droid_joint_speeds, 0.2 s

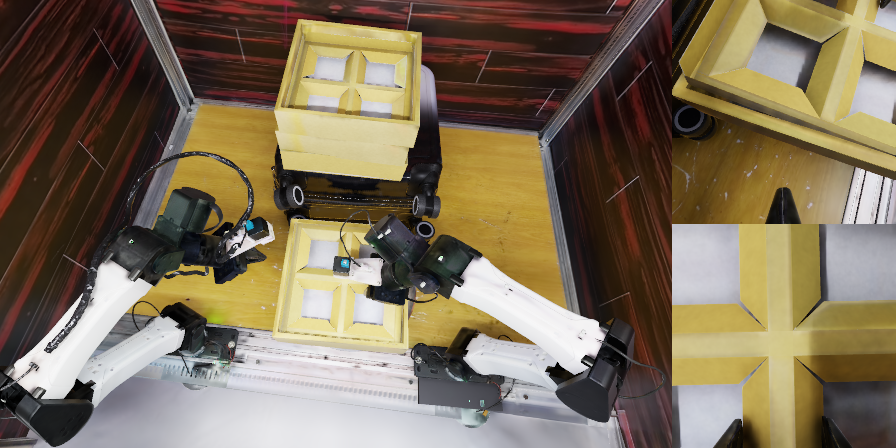R joints 55 65 56 -58 -7 -32, 125 -85 171, 12 39 -91, 99 -5 11, 45. L joints -25 44 49 -59 30 36, 144 143 210, 23 -66 -71, -94 -33 0, 0. Camera -132 -25 914, 46 3 -89, 8 -100 1

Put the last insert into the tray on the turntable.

[-0.25, -0.04, -0.24, 0.21, -0.34, -0.11, 0.56, 0.00, 0.00, 0.00, 0.00, 0.00, 0.00, 1.00]
